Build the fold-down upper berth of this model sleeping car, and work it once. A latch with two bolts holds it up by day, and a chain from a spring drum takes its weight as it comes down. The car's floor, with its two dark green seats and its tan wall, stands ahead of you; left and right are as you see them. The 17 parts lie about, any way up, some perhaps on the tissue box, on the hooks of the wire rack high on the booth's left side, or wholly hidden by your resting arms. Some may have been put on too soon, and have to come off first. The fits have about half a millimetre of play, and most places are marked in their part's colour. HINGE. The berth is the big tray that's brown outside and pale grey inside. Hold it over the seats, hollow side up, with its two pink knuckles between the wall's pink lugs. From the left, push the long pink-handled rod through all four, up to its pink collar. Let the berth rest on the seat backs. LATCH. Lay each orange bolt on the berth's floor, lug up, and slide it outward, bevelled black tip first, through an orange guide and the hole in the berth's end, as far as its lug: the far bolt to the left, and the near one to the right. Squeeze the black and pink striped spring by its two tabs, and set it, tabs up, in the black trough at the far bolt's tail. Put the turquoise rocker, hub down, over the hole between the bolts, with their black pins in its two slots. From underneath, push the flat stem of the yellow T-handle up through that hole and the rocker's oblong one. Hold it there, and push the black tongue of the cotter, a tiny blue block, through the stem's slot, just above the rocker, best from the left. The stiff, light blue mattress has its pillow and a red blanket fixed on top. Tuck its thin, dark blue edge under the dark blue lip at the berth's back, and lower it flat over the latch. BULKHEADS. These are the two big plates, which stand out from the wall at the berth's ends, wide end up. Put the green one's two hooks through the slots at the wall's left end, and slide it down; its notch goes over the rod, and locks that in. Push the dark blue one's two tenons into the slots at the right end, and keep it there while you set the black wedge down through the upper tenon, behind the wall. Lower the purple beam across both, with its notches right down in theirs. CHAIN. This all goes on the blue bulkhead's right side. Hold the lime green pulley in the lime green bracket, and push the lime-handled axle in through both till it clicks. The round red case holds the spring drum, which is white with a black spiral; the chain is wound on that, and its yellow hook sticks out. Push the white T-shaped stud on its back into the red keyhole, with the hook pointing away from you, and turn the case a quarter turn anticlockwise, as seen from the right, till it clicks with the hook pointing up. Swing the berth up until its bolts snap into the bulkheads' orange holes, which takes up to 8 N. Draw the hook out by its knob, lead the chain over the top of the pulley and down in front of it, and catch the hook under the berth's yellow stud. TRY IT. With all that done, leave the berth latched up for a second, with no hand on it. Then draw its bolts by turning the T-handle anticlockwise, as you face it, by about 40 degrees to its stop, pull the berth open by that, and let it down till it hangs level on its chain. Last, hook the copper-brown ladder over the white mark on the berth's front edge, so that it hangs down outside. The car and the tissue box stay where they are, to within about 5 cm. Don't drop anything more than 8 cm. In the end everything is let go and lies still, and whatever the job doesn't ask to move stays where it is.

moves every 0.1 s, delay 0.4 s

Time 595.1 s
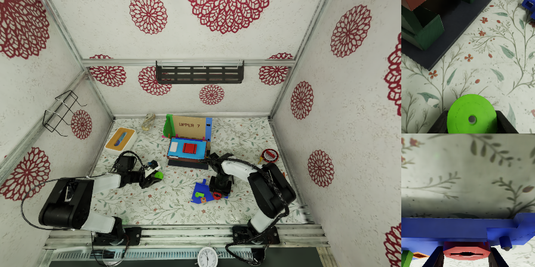C550 R521715332490597478596504474042 L444709357570563533543501410043

R509512498499499495490 L502492508
R509512498499498495490 L502493508
R509512498499498495490 L502495506
R509512498499498495490 L501498503
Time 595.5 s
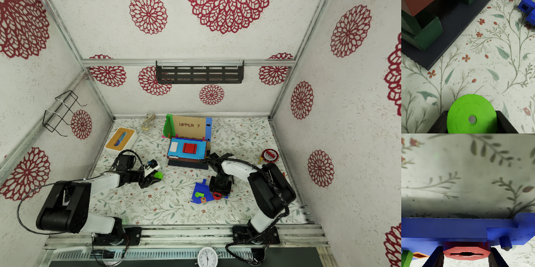C550 R521715332490597478596504474042 L444709356570565531543498410043

R508512498499498495490 L501499502
R508512498499498495490
R509512498499499495490
R509512498499499495490
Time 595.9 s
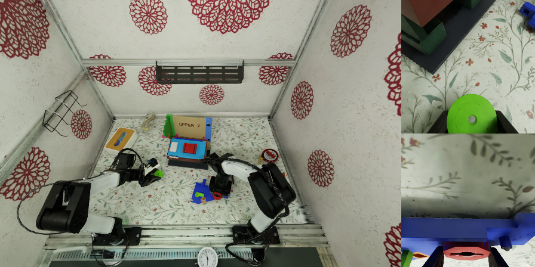C550 R521715332490597478596504474042 L445707357570564532543499410043

R509512498499499495490 L513498493501508500490
R509512498499498495490 L526496484502516501490
R509512498499498495490 L536495477503522502490
R509512498499498495490 L537496473504525502490
R509512498499498495490 L536497471503525502490
R509512498499498495490 L535498470503525503490
R509512498499498495490 L536497469503526503490
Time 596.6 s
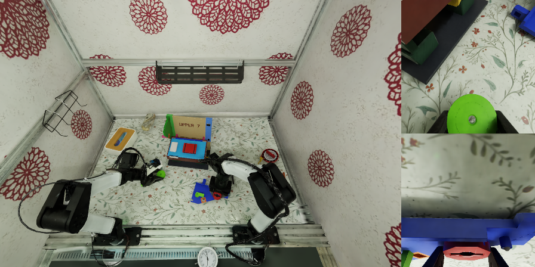C550 R521715332490597478596504474042 L450706356572564528535501406043

R508512498499498495490 L535497469503526503490
R508512498499498495490 L531498472502524503490
R509512498499498495490 L526499474502521503490
R509512498499499495490 L515501481501514502490
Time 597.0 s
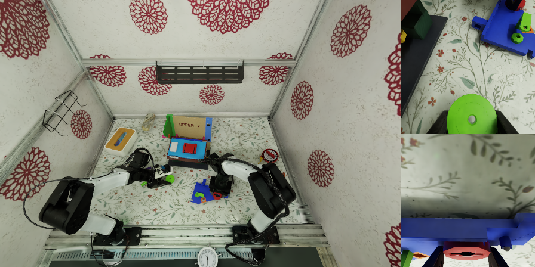C550 R521715332490597478596504474042 L463704348575565511509507401043

R509512498499499495490 L511504484500511502490
R509512498499498495490 L510507486499509502490
R509512498499499495490 L512508487499509502490
R509512498499498495490 L507506491500506501490
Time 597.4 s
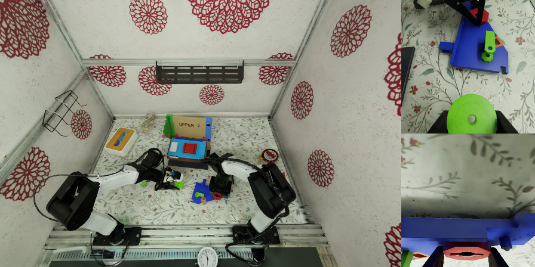C550 R521715332490597478596504474042 L474702341575567496485511402043

R509512498499498495490 L504507495500503501490
R509512498499498495490 L502507497
R509512498499498495490 L503510497
R509512498499498495490 L503511497
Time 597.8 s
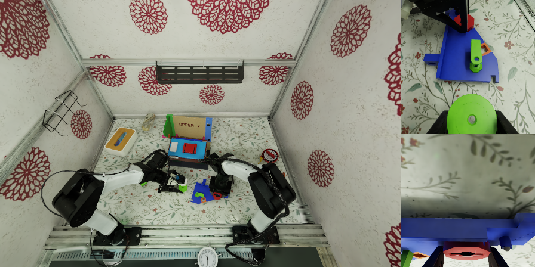C550 R521715332490597478596504474042 L479704338573568489476511404043

R508512498499498495490 L502512497
R508512498499498495490 L501513497
R509512498499498495490 L499512497
R509512498499499495490 L496511496
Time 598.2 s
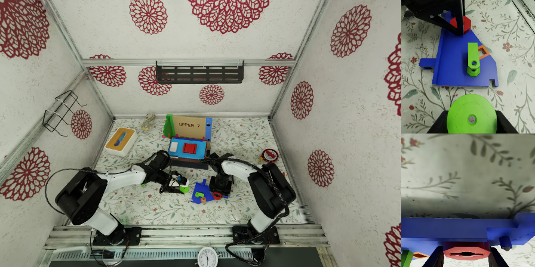C550 R521715332490597478596504474042 L481705337573567488473512404043

R509512498499499495490 L495509495
R509512498499498495490 L494509495
R509512498499498495490 L494509494498500502490
R509512498499498495490 L494509494498500502490
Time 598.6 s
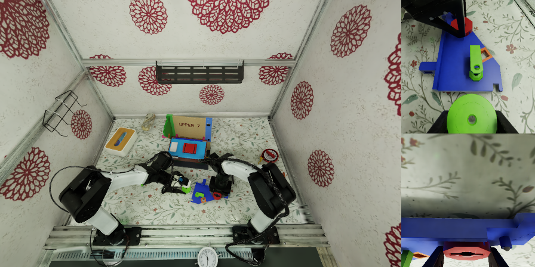C550 R521715332490597478596504474042 L483706338574567489473513405043

R508512498499498495490 L495508495
R509512498499498495490 L497505498
R509512498499498495490 L498502499
R509512498499499495490
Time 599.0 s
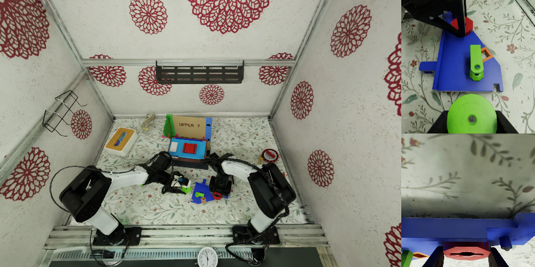C550 R521715332490597478596504474042 L482707337574567488473513405043

R509512498499498495490
R509512498499498495490
R509512498499498495490
R508512498499498495490 L503503500
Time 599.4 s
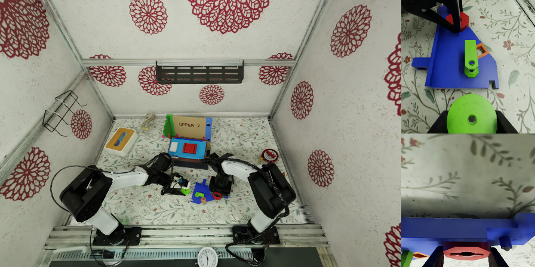C550 R521715332490597478596504474042 L482708336573568488473511404043

R508512498499498495490 L507506499
R509512498499498495490 L510508498
R509512498499499495490 L512508497
R509512498499499495490 L510506499
R509512498499498495490 L510504501500499498490
R509512498499498495490 L509503500
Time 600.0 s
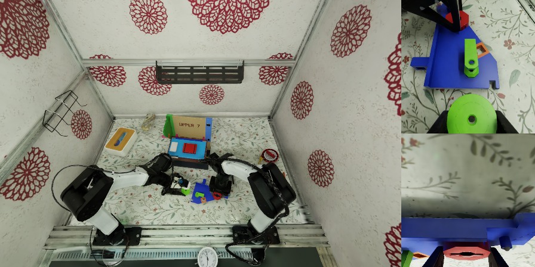C550 R521715332490597478596504474042 L482709336572568488473512404043

R509512498499498495490 L509503499
R509512498499498495490 L509501499
R509512498499498495490 L509501499
R509512498499498495490 L507500500
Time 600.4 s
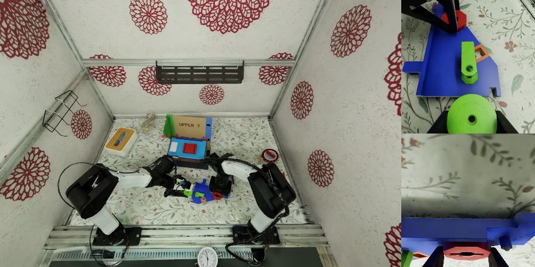C550 R521715332490597478596504474042 L485712335573568487472512405043

R509512498499498495490 L505499501
R508512498499498495490 L503499501
R508512498499498495490 L503499501
R509512498499498495490 L503499501
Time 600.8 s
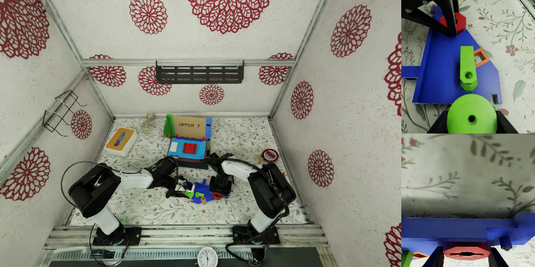C550 R521715332490597478596504474042 L487712334573567487472512405043

R509512498499499495490 L503499501
R509512498499499495490 L502499501
R509512498499498495490 L502499501
R509512498499498495490 L502499501
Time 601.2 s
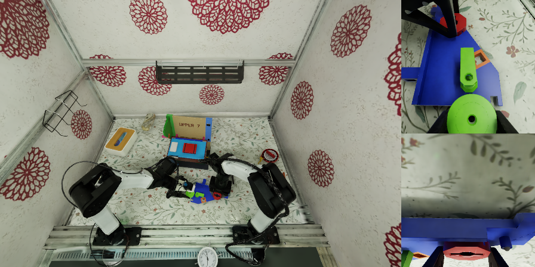C550 R521715332490597478596504474042 L487712335573567487473512405043

R509512498499498495490
R508512498499498495490
R509512498499498495490 L501498501
R509512498499499495490 L501498501
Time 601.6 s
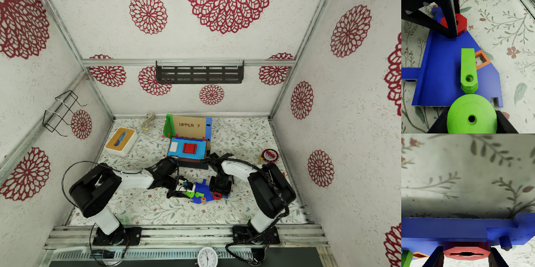C550 R521715332490597478596504474042 L487713334573567487473511404043

R509512498499499495490 L501498501
R509512498499498495490 L501498501
R509512498499498495490 L501498501
R509512498499498495490 L501499501
R508512498499498495490
R508512498499498495490
R509512498499498495490
R509512498499499495490 L501500501499500500490
R509512498499499495490 L503501502498501501490
R509512498499498495490 L503502501
R509512498499498495490 L501503499
R509512498499498495490 L499504495
R509512498499498495490 L499503495
R509512498499498495490 L500502495
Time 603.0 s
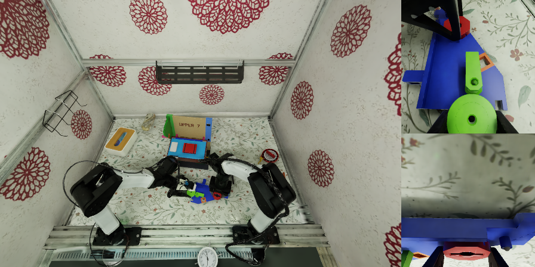C550 R521715332490597478596504474042 L489712336574567488473512404043

R509512498499498495490 L500501496
R509512498499498495490 L500501496
R509512498499498495490 L499500496
R509512498499498495490 L499500497
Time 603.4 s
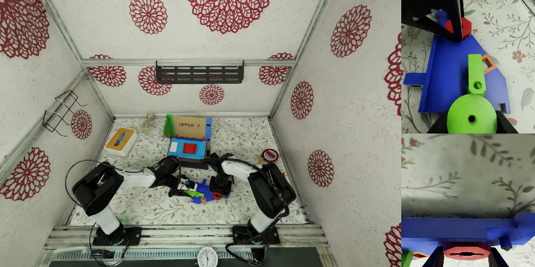C550 R521715332490597478596504474042 L489712336573567487473512405043

R509512498499498495490 L500499497
R508512498499498495490 L500500497
R509512498499498495490 L500500497
R509512498499498495490 L501501498
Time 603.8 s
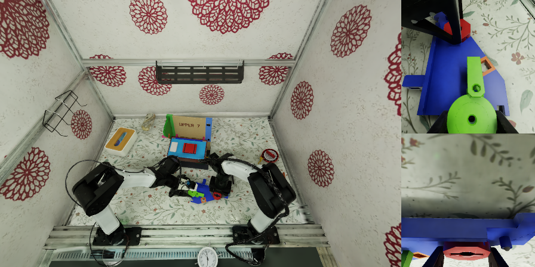C550 R521715332490597478596504474042 L490712335573567487472511405043

R509512498499499495490 L501502498
R508512498499498495490 L501503499
R509512498499498495490 L501504499
R509512498499498495490 L501504500
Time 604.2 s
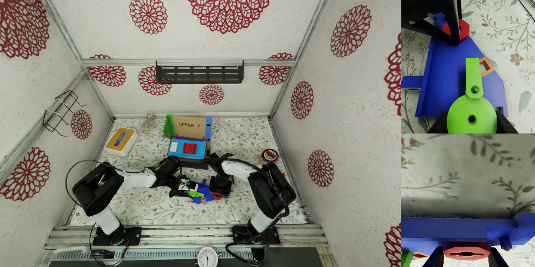C550 R521715332490597478596504474042 L490712335573567486472511405043

R509512498499499495490 L501505499
R509512498499498495490 L501504499
R509512498499498495490 L500504498
R509512498499498495490 L500502498
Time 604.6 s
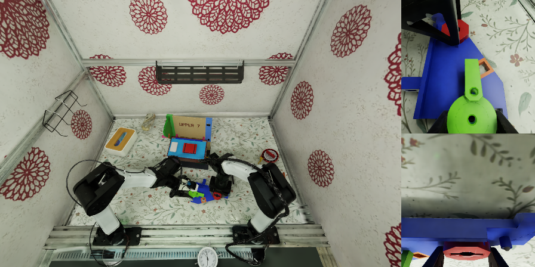C550 R521715332490597478596504474042 L491712335573567486472510405043

R508512498499498495490 L501501498
R508512498499498495490 L501501498
R509512498499498495490 L501501498
R509512498499499495490 L501501498
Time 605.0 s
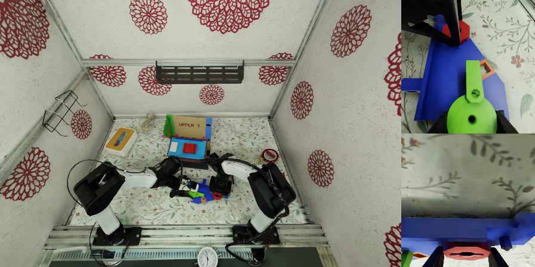C550 R521715332490597478596504474042 L491712335573567486472511404043

R509512498499499495490 L501501498
R509512498499498495490 L501501498
R509512498499498495490 L501501498
R509512498499498495490 L501501498
R509512498499498495490 L501501498
R509512498499498495490 L502500498
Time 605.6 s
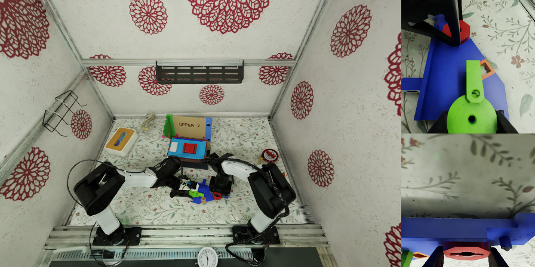C550 R521715332490597478596504474042 L491712335573567486473510404043

R509512498499498495490 L503498498500501499490
R508512498499498495490 L504497499
R508512498499498495490 L505496499501501498490
R509512498499498495490 L506495499501501497490
R509512498499499495490 L505494500501501497490
R509512498499499495490 L505493502501500496490
R509512498499498495490 L506491502501501496490
R509512498499498495490 L507490503501501495490
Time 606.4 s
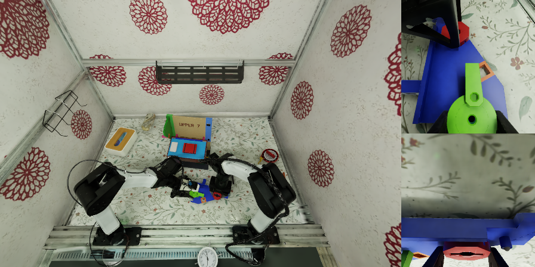C550 R521715332490597478596504474042 L492712334572568486472510404043

R509512498499498495490 L508489503502501495490
R509512498499498495490 L509490502501501495490
R508512498499498495490 L510491501501501495490
R509512498499498495490 L511492501501501495490
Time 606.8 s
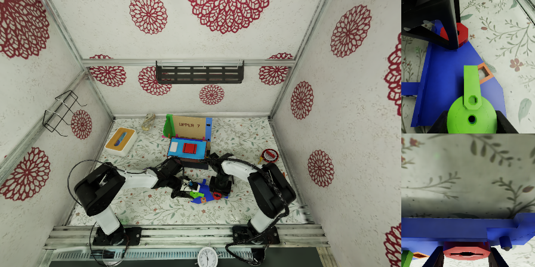C550 R521715332490597478596504474042 L492712334572568486472510404043

R509512498499498495490 L511492501501501496490
R509512498499499495490 L511493501501500496490
R508512498499498495490 L510494501501500497490
R509512498499498495490 L509495501501500497490
R509512498499499495490 L509495501
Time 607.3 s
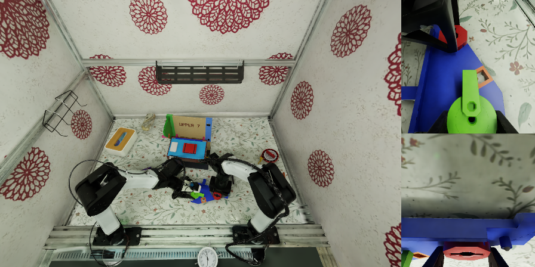C550 R521715332490597478596504474042 L494712333572568486472510405043

R509512498499499495490 L507495503
R509512498499498495490 L505495504
R508512498499498495490 L504495504
R509512498499498495490 L503495504
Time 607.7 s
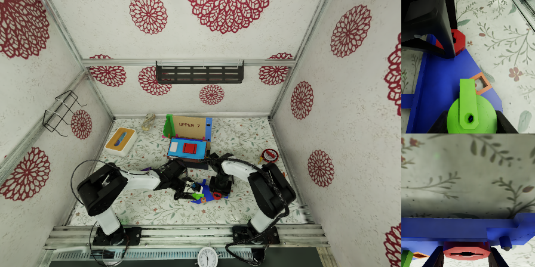C550 R521715332490597478596504474042 L496712332572568485472509405043

R509512498499498495490 L503495504
R509512498499499495490 L503495504
R509512498499498495490 L503495504
R508512498499498495490 L502495503
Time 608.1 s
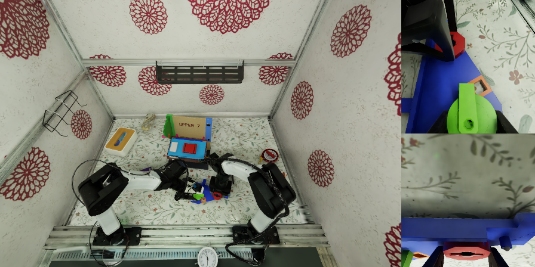C550 R521715332490597478596504474042 L496712332572568485472509405043

R508512498499498495490 L502495503
R509512498499498495490 L502496502
R509512498499499495490 L503495501
R509512498499499495490 L503496501
R509512498499498495490 L503496501
R509512498499498495490 L503496501
R509512498499498495490 L503496501
R509512498499498495490 L503496501
R509512498499498495490 L502497501500500499490
R509512498499498495490 L501498501
R509512498499498495490 L500498501
R508512498499498495490 L500499501
R508512498499498495490 L499500501500500500490
R509512498499498495490 L499501501
R509512498499499495490 L498501501500500501490
R509512498499499495490 L497502501
R509512498499498495490 L497503501
R509512498499498495490 L496504502499500502490
R509512498499499495490 L496504501
R508512498499498495490 L496504501
R509512498499498495490 L496504501
R509512498499498495490 L496504501
R509512498499499495490 L496504501
R509512498499498495490 L495504500
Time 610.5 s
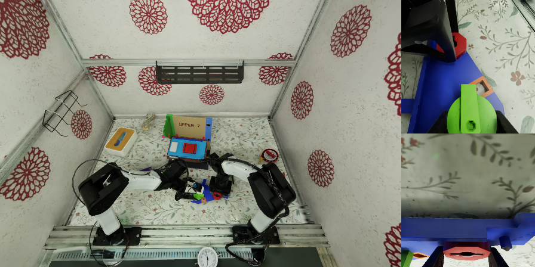C550 R521715332490597478596504474042 L497712332573567486472510405043

R509512498499498495490 L495504499
R509512498499498495490 L495504498
R509512498499498495490 L496504497
R508512498499498495490 L496504497
R508512498499498495490 L496504497
R509512498499498495490 L496504497
